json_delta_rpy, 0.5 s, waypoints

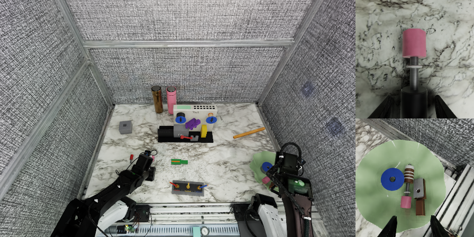R 119 -406 155, 33 -49 -81, -83 -56 0, 42. L 209 233 16, 49 -8 -87, -16 -99 0, 55. Camera -118 64 887, 63 0 -78, -1 -100 -1

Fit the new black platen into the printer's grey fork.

{"right": {"position": {"x": -0.6, "y": -0.1, "z": 0.1}, "rotation": {"roll": 0.0, "pitch": 0.1, "yaw": -0.1}, "grip": 0.46}, "left": {"rotation": {"roll": 0.1, "pitch": 0.0, "yaw": 0.0}, "grip": 0.14}}
